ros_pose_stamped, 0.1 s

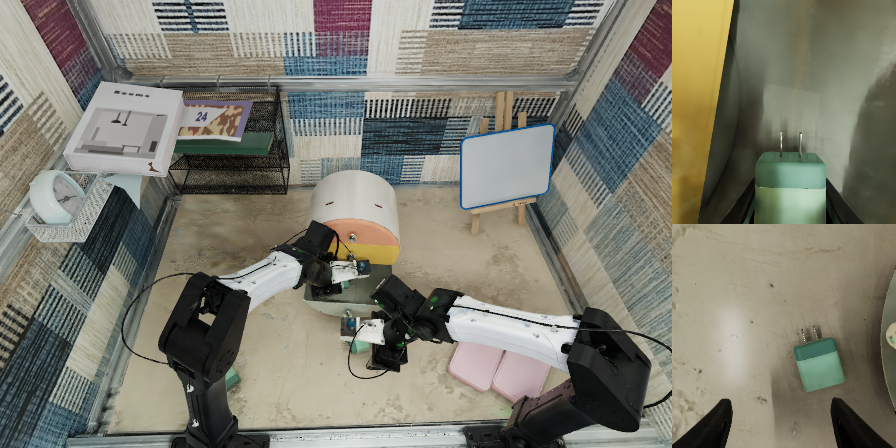R 184 -16 72, 3 45 -89, 100 -9 -1, 73. L 365 54 62, 30 -41 -86, -95 -8 -29, 41. Camera -117 74 885, 63 -2 -77, -3 -100 0
right_pose: {position: {x: 0.1840, y: -0.0156, z: 0.0725}, orientation: {x: -0.719, y: -0.656, z: -0.167, w: 0.161}}
right_gripper: {position: 0.0734}
left_pose: {position: {x: 0.3652, y: 0.0545, z: 0.0621}, orientation: {x: 0.687, y: -0.678, z: 0.259, w: 0.044}}
left_gripper: {position: 0.0406}

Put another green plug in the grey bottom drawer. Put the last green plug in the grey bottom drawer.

right_gripper: {position: 0.0728}
left_gripper: {position: 0.0324}
